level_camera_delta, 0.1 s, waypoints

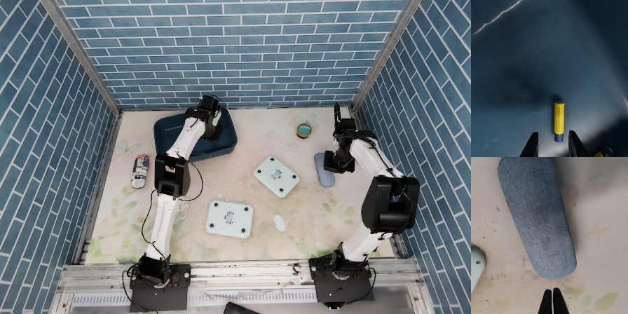R 361 883 465, 2 100 9, 97 0 -23, 0. L -113 933 664, 10 94 33, 95 1 -31, 23. Camera 980, -1 86 51, 100 1 0

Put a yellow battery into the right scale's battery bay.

R500500501500499499500 L503493502502500498499
